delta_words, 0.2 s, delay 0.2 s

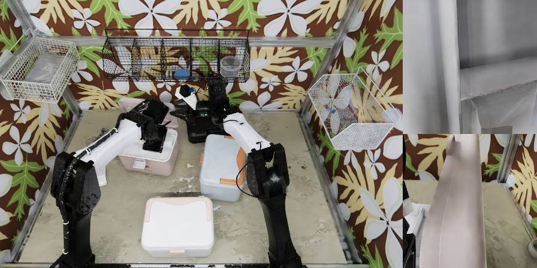R -101 629 621, -96 22 17, 15 -13 98, 38. L -165 750 552, 6 93 36, 18 -37 91, 46. Camera 876, 0 78 63, 100 0 0

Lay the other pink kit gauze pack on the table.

R close 1 L left 6 up 16 near 24 tipnear 1 tipright 1 open 1
